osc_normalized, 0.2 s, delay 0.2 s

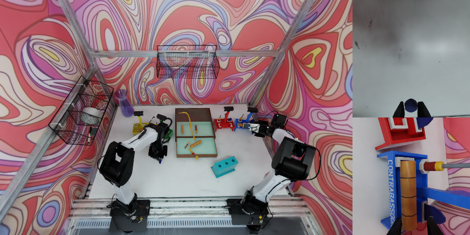R 444 -444 105, 73 19 -66, 69 -19 70, 28. L 237 160 69, -18 -2 -98, -1 -100 2, 13. Camera -122 58 885, 64 0 -77, -1 -100 -1

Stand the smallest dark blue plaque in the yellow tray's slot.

[0.000, 0.000, 0.000, 0.000, 0.000, 0.000, 0.39, 0.083, 0.057, 0.058, 0.001, -0.222, 0.006, 0.82]
